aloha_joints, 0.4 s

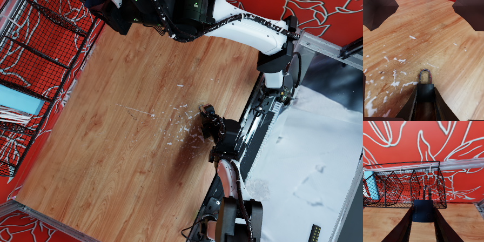R joints 17 117 133 -33 9 12, 567 -163 401, 95 11 -31, 7 -99 -14, 37. L joints -72 110 47 19 -24 -22, 197 -90 13, 59 -49 -64, -64 -76 -1, 31. Camera 251 39 872, 3 -7 -100, -90 -43 0
[-1.249, 1.924, 0.813, 0.332, -0.420, -0.379, 0.35, 0.296, 2.037, 2.317, -0.585, 0.160, 0.203, 0.41]

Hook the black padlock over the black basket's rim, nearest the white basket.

[-1.246, 1.927, 0.818, 0.304, -0.411, -0.382, 0.00, 0.287, 2.091, 2.278, -0.579, 0.154, 0.197, 0.00]
